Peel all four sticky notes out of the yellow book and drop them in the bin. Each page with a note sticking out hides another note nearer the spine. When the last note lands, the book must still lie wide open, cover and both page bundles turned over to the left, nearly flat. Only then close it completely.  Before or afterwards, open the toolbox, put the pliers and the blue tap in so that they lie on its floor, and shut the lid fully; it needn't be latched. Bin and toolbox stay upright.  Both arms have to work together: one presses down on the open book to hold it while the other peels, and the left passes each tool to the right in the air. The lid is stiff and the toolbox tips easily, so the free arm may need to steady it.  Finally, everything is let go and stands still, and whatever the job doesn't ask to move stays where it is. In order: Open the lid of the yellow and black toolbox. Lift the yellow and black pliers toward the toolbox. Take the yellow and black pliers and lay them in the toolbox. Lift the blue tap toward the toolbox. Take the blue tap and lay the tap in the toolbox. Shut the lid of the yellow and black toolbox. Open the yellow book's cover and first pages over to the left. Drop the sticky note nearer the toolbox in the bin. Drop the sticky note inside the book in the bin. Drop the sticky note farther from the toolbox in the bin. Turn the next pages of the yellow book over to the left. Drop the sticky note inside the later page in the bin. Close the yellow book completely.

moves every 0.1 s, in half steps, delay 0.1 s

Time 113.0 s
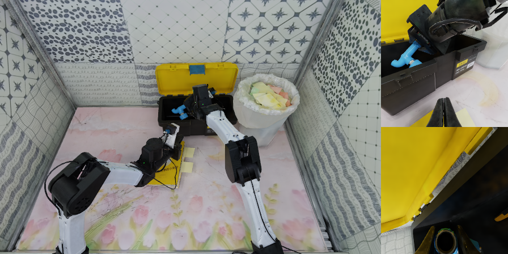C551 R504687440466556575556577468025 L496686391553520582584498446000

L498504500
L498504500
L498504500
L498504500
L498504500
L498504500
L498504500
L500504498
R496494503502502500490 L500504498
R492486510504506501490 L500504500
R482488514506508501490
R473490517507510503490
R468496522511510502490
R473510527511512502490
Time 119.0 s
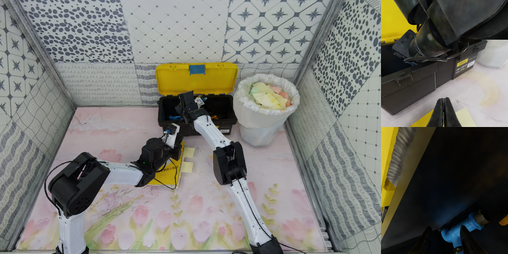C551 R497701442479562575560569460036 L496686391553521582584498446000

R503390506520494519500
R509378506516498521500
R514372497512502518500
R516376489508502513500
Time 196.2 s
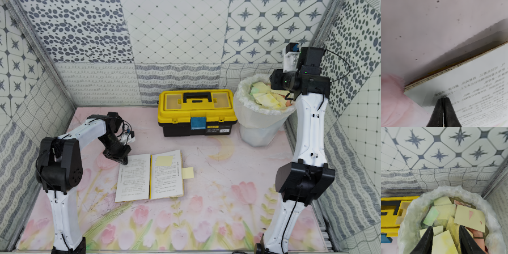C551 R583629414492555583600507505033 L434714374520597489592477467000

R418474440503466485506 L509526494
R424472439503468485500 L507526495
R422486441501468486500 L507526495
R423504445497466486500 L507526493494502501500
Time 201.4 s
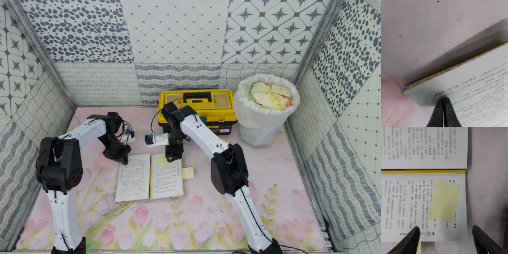C551 R484699378469595498493500600069 L434714374520597489592477467000

R502504500 L509526494
R502504500 L507526493
L507526495
L509526492494502501500
L509526492
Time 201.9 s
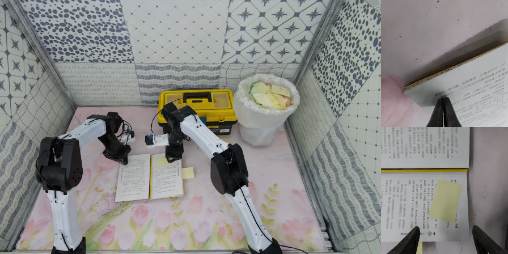C551 R484700377469595497492500600069 L434714374520597489592477467000

L507526495
L507526495
L507526495
L507526495
R498510500504512497500 L509526494
R493524497505524493500 L507526495
R491528498506536491500 L509526492
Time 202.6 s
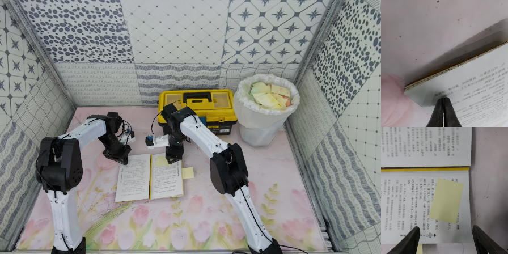C551 R485703377472596496495503600069 L434714374520597489592477467000

R480504504515538495500 L507526495
R476476515518532501500 L507526493
R485482515514524501500 L507526493
R490486514513516502500 L509526492
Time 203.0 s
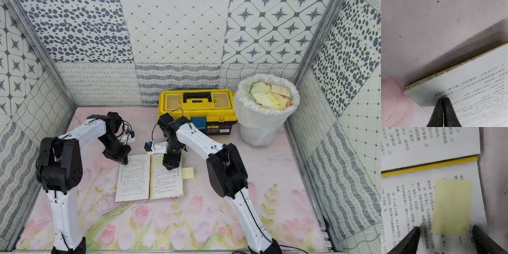C551 R484710375477597501510501600069 L434714374520597489592477467000

R494492511511512502500 L507526493
R496496509508510500500 L507526493
R498500509508510500500 L507526493
R499504506506508501500 L509526492
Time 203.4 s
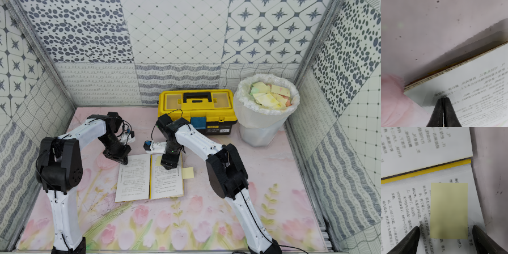C551 R483710375477597505515499599069 L434714374520597489592477467000

R503508504504506499500 L507526493
R505508503 L507526493
R505506503 L507526493
R506506501 L507526493
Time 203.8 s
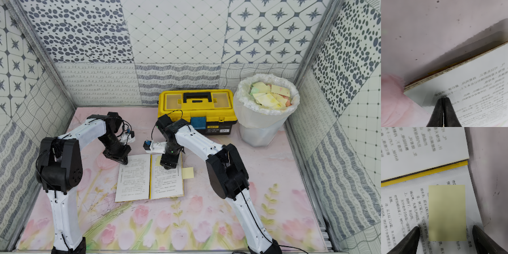C551 R482710376476597507516497599069 L434714374520597489592477467000

R506506501 L507526495
R506506501 L507526493
R506506501 L509526492
R506506499502502498471 L507526493
R506506499500502498471 L507526493
R505504495498500498484 L507526493
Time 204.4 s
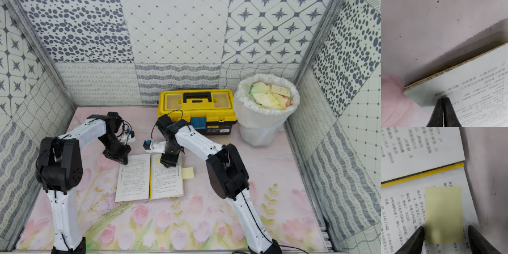C551 R482711377476597509517495598053 L434714374520597489592477467000

R507504495497500496493 L507526493
R507504493497500496492 L507526493
R507504493497500496492 L507526493
R507504493 L507526493
R507504493 L507526493
R507504495 L507526493
R507504495 L507526493
R507504495 L509526494
R505504495 L507526493
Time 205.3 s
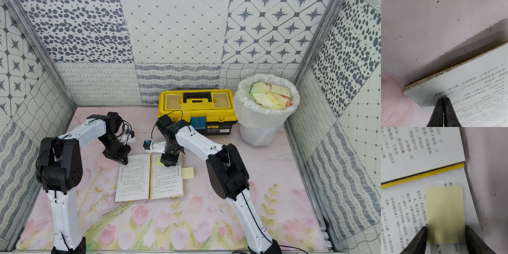C551 R482711377475597509517495598049 L434714374520597489592477467000

R505504495 L507526493
R505504495 L507526493
R505504495 L507526493
R505504495 L507526493
R505504495 L507526493
R505504495 L507526493
R505504495 L507526493
R499482496495500487490 L507526493
R491462498493500475490 L507526493
R503438507500504480490 L509526492
R516418511509508492490 L509526492
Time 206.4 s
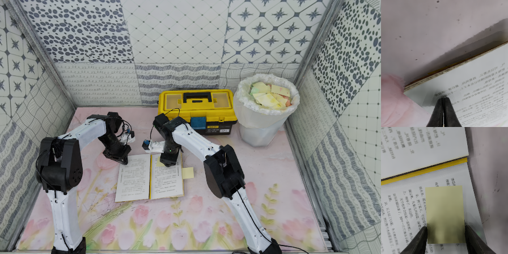C551 R482709376485599506517497598048 L434714374520597489592477467000

R528412509511510502490 L507526493
R531392523519512515490 L507526493
R531376537529514525490 L509526492
R533362547534514532490 L509526492
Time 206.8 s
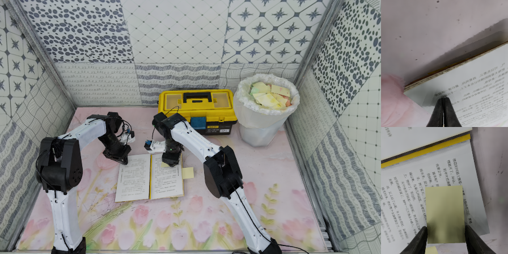C551 R490706373495600503521499598048 L434714374520597489592477467000

R506370556537512536490 L507526493
R497372562542510539490 L507526493
R502380557541510537490 L509526492
R512378553541512537490 L507526493
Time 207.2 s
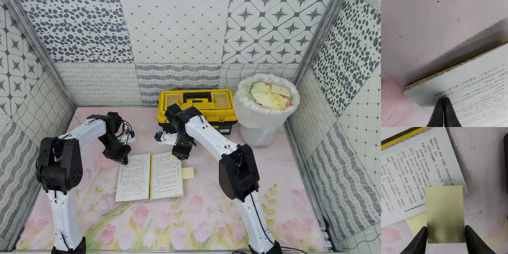C551 R499695375491599510529493596048 L434714374520597489592477467000

R500380555540510537490 L507526493
R503372560542512539490 L507526493
R505370558544512539490 L507526493
R514366554544512539490 L509526492
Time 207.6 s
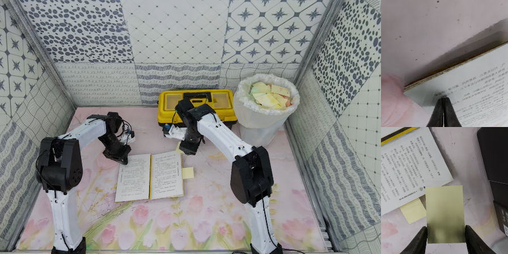C551 R506687378487597519536487592048 L434714374520597489592477467000

R504374552541510535490 L507526493
R502368555543510537490 L507526493
R506368554543510537490 L507526493
R516362554545512536490 L507526493
